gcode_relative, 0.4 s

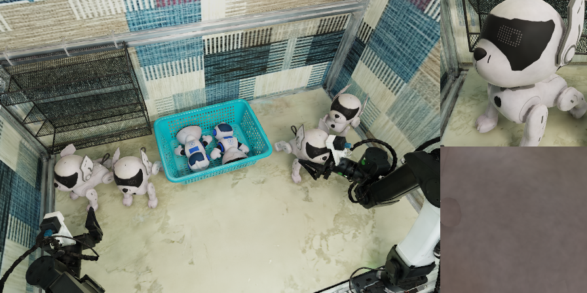R 399 -244 104, 79 60 -7, 61 -79 5, 91. L 406 469 117, 99 -7 -10, -7 -100 2, 91. Camera 35 182 823, 54 -19 -82, -32 -95 1

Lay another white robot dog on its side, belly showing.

T1 G91 G1 X0.1 Y0.5 Z0.0 A0.3 B0.0 C-0.5 S86.7
T2 G91 G1 X0.0 Y0.0 Z0.0 A0.0 B0.0 C0.0 S92.2
